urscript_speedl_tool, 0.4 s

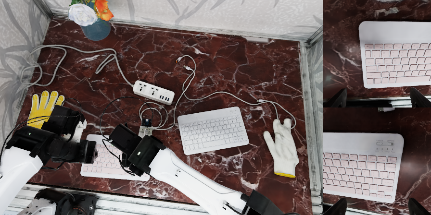R -63 705 43, -15 99 1, 99 15 -6, 79. L -256 698 55, 9 100 -4, 100 -9 -4, 79. Camera 777, 0 96 30, 100 0 0

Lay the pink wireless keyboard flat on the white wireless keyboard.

speedl(in_tool([0.000, 0.000, 0.000, 0.00, 0.00, 0.00]), a=5) # right
rq_move(36) # right
speedl(in_tool([-0.005, -0.006, 0.015, -0.01, -0.03, 0.02]), a=5) # left
rq_move(37) # left
